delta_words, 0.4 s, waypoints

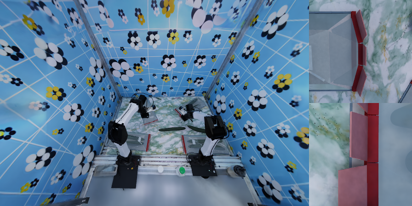R 280 887 537, -18 90 40, 86 -6 51, 20. L -99 742 473, 28 95 11, 36 0 -93, 31. Camera 915, -3 76 65, 100 4 0

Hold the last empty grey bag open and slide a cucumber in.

R left 6 up 116 near 11 tipnear 1 cw 3 tipleft 4 open 10 L right 0 tipaway 0 close 1
